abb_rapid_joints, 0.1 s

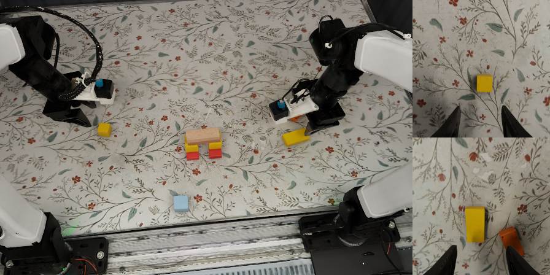R joints 5 87 55 -58 -9 -97, 241 -252 68, -2 18 -98, 98 22 1, 56. L joints -1 102 73 -64 20 100, 304 244 77, -7 -33 -94, -98 18 1, 49. Camera -114 11 708, 46 -5 -88, -10 -100 0
T_ROB_R: MoveAbsJ [5.0,86.6,55.3,-58.1,-9.4,-96.8], vmax, fine, tool0;
T_ROB_R: g_MoveTo 56.5;
T_ROB_L: MoveAbsJ [-0.8,102.1,72.7,-63.5,19.6,99.8], vmax, fine, tool0;
T_ROB_L: g_MoveTo 49.0;

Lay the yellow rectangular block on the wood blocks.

T_ROB_R: MoveAbsJ [4.7,86.6,55.1,-59.5,-9.1,-97.5], vmax, fine, tool0;
T_ROB_R: g_MoveTo 56.9;
T_ROB_L: g_MoveTo 49.3;
